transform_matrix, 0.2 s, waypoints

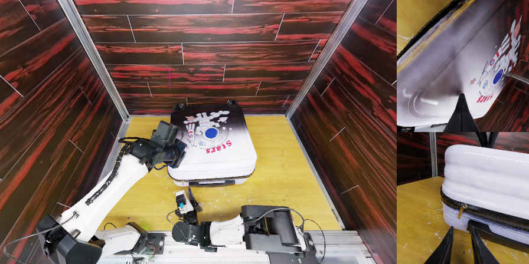R 180 116 101, 97 21 -12, 23 -95 20, 31. L 297 121 231, 47 -36 -81, 67 -45 59, 0. Camera -46 58 797, 63 0 -78, 0 -100 -1
right matrix: 0.074 0.234 0.969 0.180 0.224 -0.951 0.213 0.116 0.972 0.201 -0.123 0.101; gripper: 0.031
left matrix: 0.581 0.666 0.468 0.297 0.813 -0.455 -0.363 0.121 -0.029 0.591 -0.806 0.231; gripper: 0.000

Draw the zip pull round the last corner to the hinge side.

right matrix: 0.092 0.229 0.969 0.178 0.048 -0.973 0.225 0.121 0.995 0.026 -0.100 0.107; gripper: 0.030
left matrix: 0.566 0.677 0.470 0.302 0.824 -0.463 -0.326 0.126 -0.003 0.572 -0.820 0.223
